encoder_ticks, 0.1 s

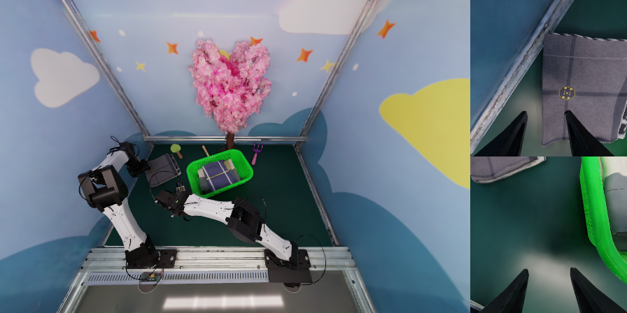R joints 72 135 118 -50 18 50, 228 197 80, 42 23 -88, 32 -94 -10, 59. L joints 25 127 104 -52 -1 -13, 443 508 58, 22 11 -97, 61 -79 4, 59. Camera -56 -57 805, 65 -1 -76, -1 -100 1
2866,3584,3392,1476,2258,2613,59,2329,3496,3233,1453,2035,1897,59

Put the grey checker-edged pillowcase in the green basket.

2870,3600,3388,1482,2271,2623,60,2332,3502,3240,1459,2040,1899,60
